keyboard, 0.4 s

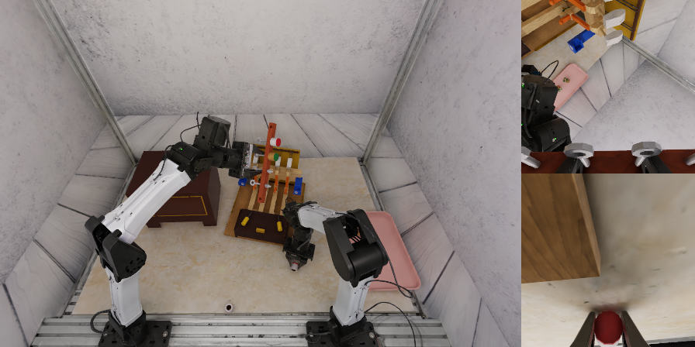R 117 865 342, -9 95 -29, 94 -1 -33, 24. L -3 528 520, 78 51 36, 15 -71 69, 49. Camera 881, -1 74 67, 100 1 0

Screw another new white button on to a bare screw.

R> a2 r21 s2 i15 l5 x5 L> x5
